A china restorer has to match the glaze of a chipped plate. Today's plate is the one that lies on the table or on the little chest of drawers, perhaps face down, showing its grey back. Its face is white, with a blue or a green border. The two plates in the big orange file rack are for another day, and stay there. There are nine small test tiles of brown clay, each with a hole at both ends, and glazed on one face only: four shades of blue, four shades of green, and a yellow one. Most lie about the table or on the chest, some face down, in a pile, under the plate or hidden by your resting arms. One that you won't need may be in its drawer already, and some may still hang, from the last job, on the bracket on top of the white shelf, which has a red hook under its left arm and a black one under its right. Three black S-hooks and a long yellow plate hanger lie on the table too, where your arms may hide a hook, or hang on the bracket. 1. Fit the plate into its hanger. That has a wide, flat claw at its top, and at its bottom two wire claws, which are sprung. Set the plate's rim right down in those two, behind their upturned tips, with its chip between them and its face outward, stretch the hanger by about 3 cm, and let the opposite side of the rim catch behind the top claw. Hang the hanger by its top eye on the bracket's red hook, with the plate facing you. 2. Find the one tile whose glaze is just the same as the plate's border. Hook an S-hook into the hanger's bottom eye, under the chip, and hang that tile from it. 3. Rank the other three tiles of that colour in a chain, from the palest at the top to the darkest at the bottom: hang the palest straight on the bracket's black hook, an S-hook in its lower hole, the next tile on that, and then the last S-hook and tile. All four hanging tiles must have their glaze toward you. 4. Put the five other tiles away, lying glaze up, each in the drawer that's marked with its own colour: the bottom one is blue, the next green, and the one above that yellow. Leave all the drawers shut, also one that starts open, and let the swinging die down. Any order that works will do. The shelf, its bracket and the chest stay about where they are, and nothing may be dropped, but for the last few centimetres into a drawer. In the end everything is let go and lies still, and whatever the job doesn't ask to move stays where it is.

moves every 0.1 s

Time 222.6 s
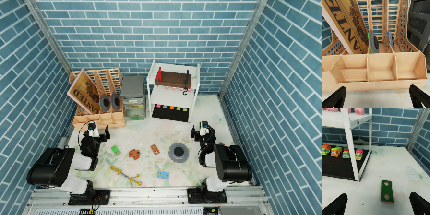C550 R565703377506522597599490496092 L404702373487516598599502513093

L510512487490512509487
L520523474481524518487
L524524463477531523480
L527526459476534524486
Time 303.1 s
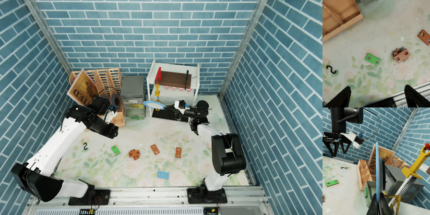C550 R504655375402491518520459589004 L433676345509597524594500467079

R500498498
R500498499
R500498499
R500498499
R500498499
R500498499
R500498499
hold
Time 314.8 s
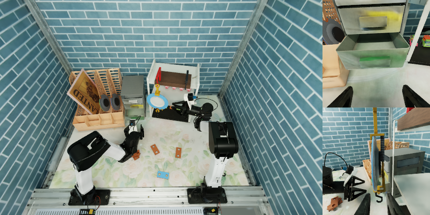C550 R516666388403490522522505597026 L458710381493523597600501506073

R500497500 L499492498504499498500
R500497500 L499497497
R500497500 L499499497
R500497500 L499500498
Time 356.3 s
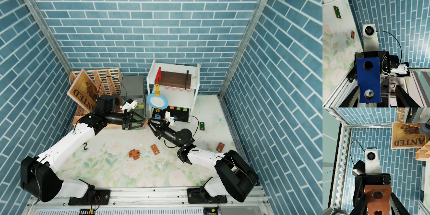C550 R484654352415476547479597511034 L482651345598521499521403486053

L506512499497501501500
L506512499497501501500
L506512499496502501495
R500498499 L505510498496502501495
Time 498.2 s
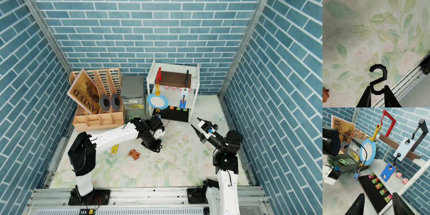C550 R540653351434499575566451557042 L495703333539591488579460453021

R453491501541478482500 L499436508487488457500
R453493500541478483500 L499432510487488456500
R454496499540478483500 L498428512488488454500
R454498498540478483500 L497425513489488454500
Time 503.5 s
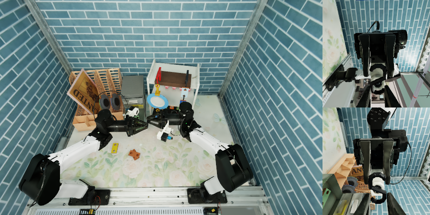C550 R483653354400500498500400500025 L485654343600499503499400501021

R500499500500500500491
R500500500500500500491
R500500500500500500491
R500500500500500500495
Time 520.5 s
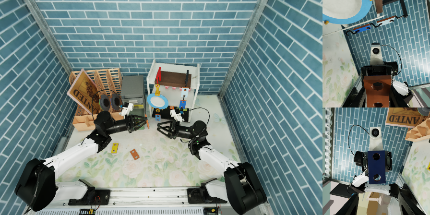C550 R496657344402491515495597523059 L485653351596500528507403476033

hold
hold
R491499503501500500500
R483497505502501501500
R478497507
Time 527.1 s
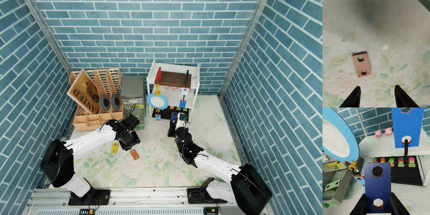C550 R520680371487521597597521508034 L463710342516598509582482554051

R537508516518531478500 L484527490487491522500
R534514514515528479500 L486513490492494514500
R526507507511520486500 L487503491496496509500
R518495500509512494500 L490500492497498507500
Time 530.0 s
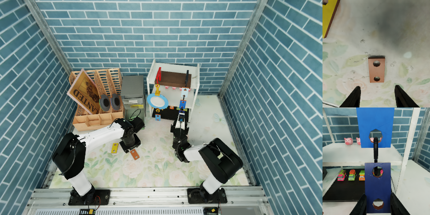C550 R531687381518506598598499482034 L459715339500600500580500560051

R499501515502499500500
R499501513
R498500510
R498497508
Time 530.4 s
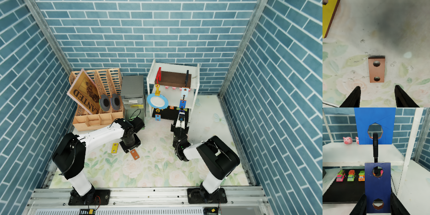C550 R532688383518505598598499482034 L459715339500600500580500560051

R497496506
R496498505
R496499504
R496501503
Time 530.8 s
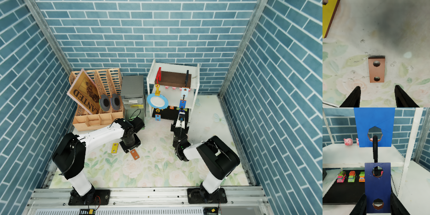C550 R532687383518505598598500482034 L459715339500600500580500559051

R497502503
R497504502
R497505502
R498505502
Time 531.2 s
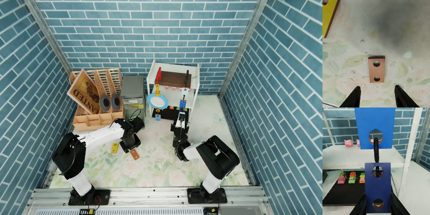C550 R531687383518504598598501482034 L459715339500600500580500559051

R498505502
R498506502
R498506502
R498505502
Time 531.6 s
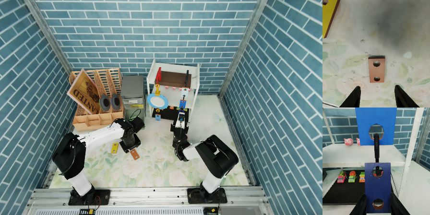C550 R531688384518504598598500482034 L459715339500600500580500559051

R499501501
hold
R499498501
R499498501
hold
hold
R500498501
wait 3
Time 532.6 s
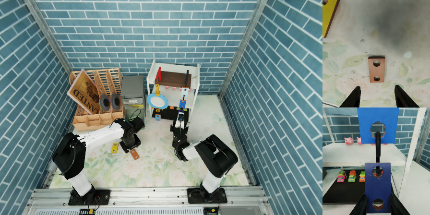C550 R531688384518504598598499482034 L459715339500600500580500559051

R500500500500500500518
R500500500500500500518
R500500500500500500512
hold
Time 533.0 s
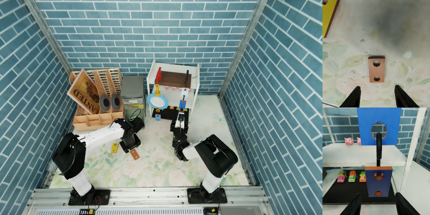C550 R531688384518504598598499482051 L459715339500600500580500559051

hold
hold
hold
hold
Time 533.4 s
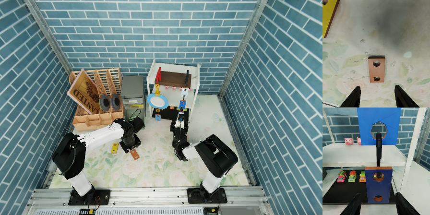C550 R531688384518504598598499482051 L459715339500600500580500559051

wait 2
L502511502501499499500
L503520504502499499500
L505525506503499499500
L506516507503500498500
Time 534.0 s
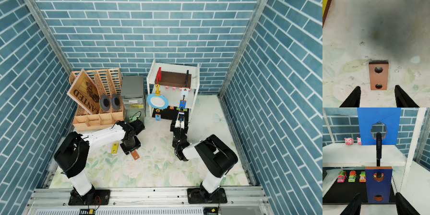C550 R531688384518504598598499482051 L459720339499600500580501559051

L506512507503500498500
L505510505503500498500
L502512503
L501512502
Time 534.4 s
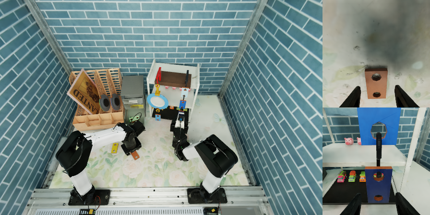C550 R531688384518504598598499482051 L459724339501600501580499559051

L502510503
L503507503
L502506502501499500500
L501507501
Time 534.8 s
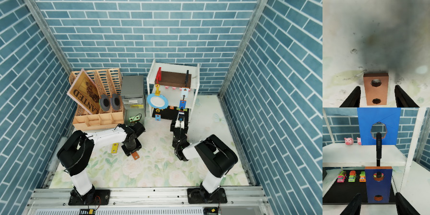C550 R531688384518504598598499482051 L460727340501600501580499559051

L500507500500499501500
L500505500
L500503501
hold
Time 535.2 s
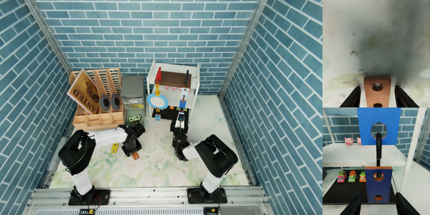C550 R531688384518504598598499482051 L459728339500600500580500559051

hold
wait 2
L500500500501500500495
L500500500500500500495
L500500501500500500490
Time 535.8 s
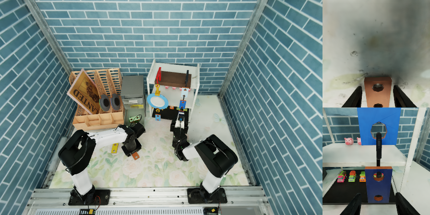C550 R531688384518504598598499482051 L459729339500600500580500560045

L501500501501500500490
L501500501501500500490
L501500501501500500490
L501500501501500500490
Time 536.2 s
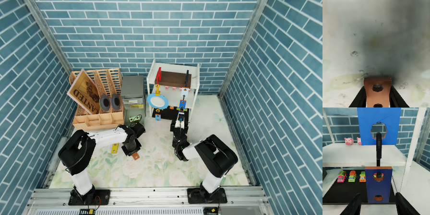C550 R531688384518504598598499482051 L459729339500600501580500560034

L501500501500500500490
L501500501500500500495
L501500501500500500495
L501500501500500500495
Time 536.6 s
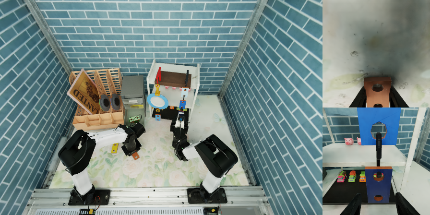C550 R531688384518504598598499482051 L459729339500600501580500560033

L501500501500500500505
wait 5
R496504482498500501500 L502482499499501500500
R491507463495500501500 L503465496498502499500
R484504455491492512500 L512445501502507487500
R484498459487487524500 L518432503506512475500
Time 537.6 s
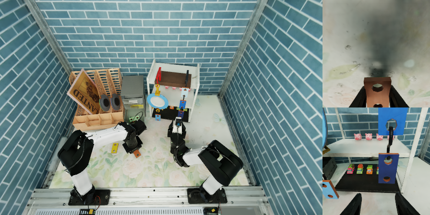C550 R525687374510508599599504490051 L463721341505600502582494557033

R484491468485483533505 L522424504509515465500
R479496471481480535505 L525422507511517461500
R474503473479477535506 L528424509511519460500
R471502474478475535500 L531425509512520459500
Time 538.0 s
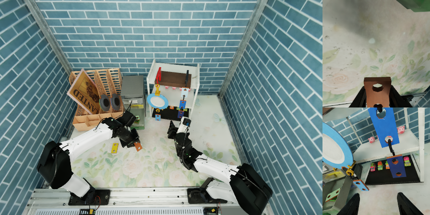C550 R522679367492515598593535502056 L467703343534594509581466547033

R469496474480474537500 L534421510514521457500
R468489473481473538500 L533417509516520455500
R469485473482474539500 L533412509518520455500
R468480472483473539500 L532409509519520454500
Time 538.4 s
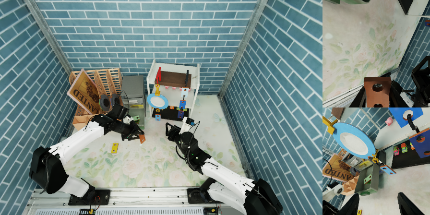C550 R512674359458520588568572516058 L477683348571570510565430530033

R469476471484473540500 L530410508520520456500
R470472471484473540500 L526412507520519458500
R471469471485473541500 L521422504518516464500
R472465470487473542500 L516431503515513469500
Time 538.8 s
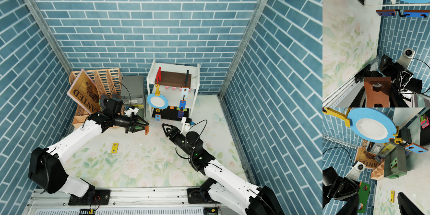C550 R504667352433512573532594515058 L484666351591542506541410513033

R474463469489473542500 L509447501512510478500
R476465467489472542500 L503461499509507485500
R477475470488474538500 L500472499507505490500
R478481472487476534500 L498477499507504492500
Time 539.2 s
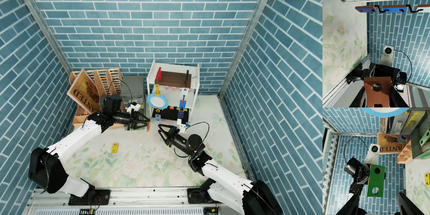C550 R496661345418492556493600504058 L486659351595531504531405508033

R486484479492483524500 L497480499506503493500
R493484484497489516500 L497481499506503494500
R500484489500494510500 L497484498505502495500
R501490492501496506500 L499487497504502497500
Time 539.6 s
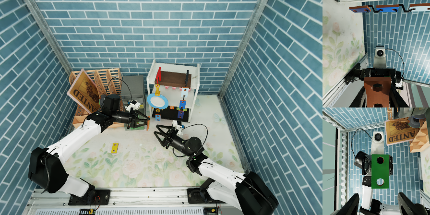C550 R493658342415482549478597497058 L486657352596527502527404505033

R501497493500497503500 L499489497504501498500
R500499494 L499492498503500499500
R500501496 L499494498
R500500497 L499497499
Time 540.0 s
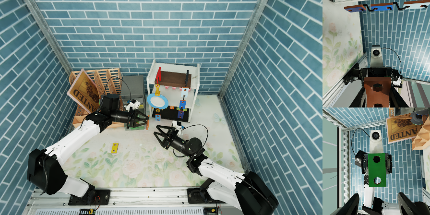C550 R493657341414480547476597496058 L486654351597525502525403502033

hold
L500502501
L500502501
L500502501
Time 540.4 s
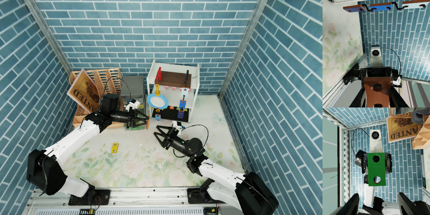C550 R493657340414480547475597497058 L486654351597525502525403502033

L500502501
L500502501
L500502501
L500502501
L500502501
hold
R492498505502499500500
R486495509503497500500
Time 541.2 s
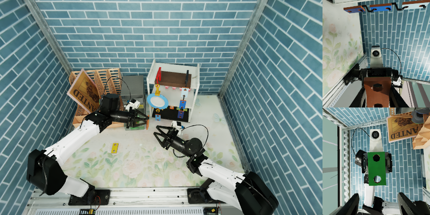C550 R493658341414480546476597496058 L486654351597525503525403501033

R481492512504496500500
R486486509506497501500
R489481506507498502500
R490484505506499502500
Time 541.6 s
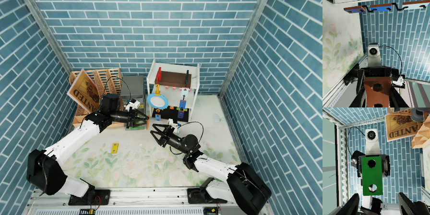C550 R488657343412481544477597496058 L486654351597526503526403501033

R488487507504500501500
R490490508503500501500
R491490508503501501500
R491490508503501501500
